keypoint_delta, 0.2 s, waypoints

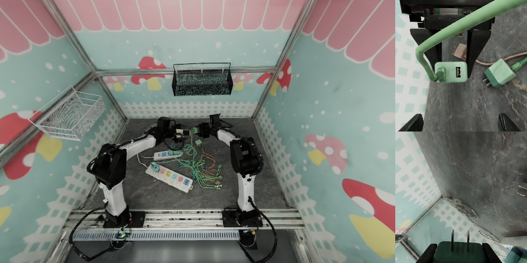R -10 686 572, -74 53 42, 5 66 -75, 41. L -84 656 529, 72 51 48, 5 65 -75, 70. Camera 795, 0 77 63, 100 0 0

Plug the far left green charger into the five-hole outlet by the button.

R501501500503528470499473531 L500495501502494506501498497
